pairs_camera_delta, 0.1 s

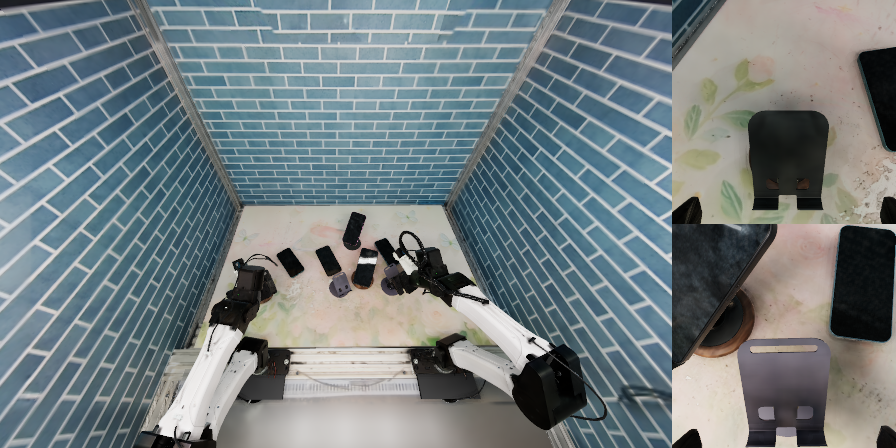R 242 193 816, -32 13 94, 84 -42 34, 91. L -286 219 759, -29 0 96, 89 -37 27, 93. Camera 871, 0 -64 -77

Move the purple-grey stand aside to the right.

R: position x=-11 y=-4 z=+37 rotation rx=+1.5 ry=+2.1 rz=+0.0 grip=+1 | L: position x=+0 y=+0 z=+0 grip=+1
